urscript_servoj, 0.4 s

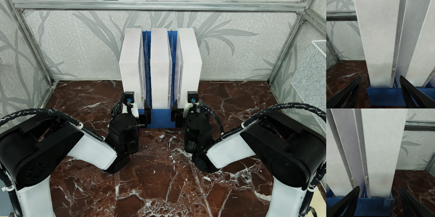R joints 41 107 40 65 41 -1, 412 -98 172, 100 -1 -3, -1 -100 3, 84. L joints -40 107 40 68 -44 1, 409 102 173, 100 4 -2, 4 -100 -2, 82. Camera -117 -1 707, 68 -1 -73, 0 -100 1
servoj([0.7077, 1.8601, 0.6967, 1.1410, 0.7127, -0.0122]) # right
rq_move(29) # right
servoj([-0.6931, 1.8730, 0.6959, 1.1841, -0.7685, 0.0234]) # left
rq_move(33) # left

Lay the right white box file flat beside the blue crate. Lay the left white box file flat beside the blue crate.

servoj([0.6322, 1.9464, 0.7935, 1.1430, 0.6075, -0.0121]) # right
rq_move(32) # right
servoj([-0.6219, 1.9599, 0.7950, 1.1809, -0.6716, 0.0212]) # left
rq_move(34) # left
